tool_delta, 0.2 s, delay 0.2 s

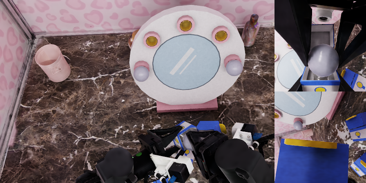R 45 658 215, -53 54 66, 23 84 -50, 42. L 16 676 232, 81 15 56, 26 77 -59, 46. Camera 856, -12 87 47, 99 13 0

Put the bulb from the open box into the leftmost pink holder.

R500489443498500500494 L501500500500500500498
